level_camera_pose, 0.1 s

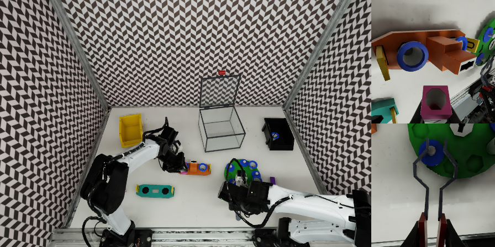R 206 804 244, 4 95 32, 100 -2 -7, 27. L -18 795 377, 53 84 -8, 84 -54 -1, 23. Camera 886, -1 77 63, 100 1 0
R552701311504595532600498493027 L496699344553584492584446499023

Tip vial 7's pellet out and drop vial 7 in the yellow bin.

L496702345552585493585447499017
